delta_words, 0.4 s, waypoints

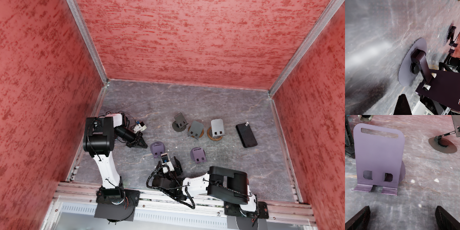R -15 935 311, -17 42 89, 96 -14 25, 77. L -138 934 393, 73 64 -24, 64 -77 -9, 0. Camera 961, 1 84 54, 100 -1 0

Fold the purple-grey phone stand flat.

R left 31 up 25 away 8 tipaway 4 cw 2 tipleft 8 L right 2 up 15 away 13 tipaway 4 ccw 1 tipright 2
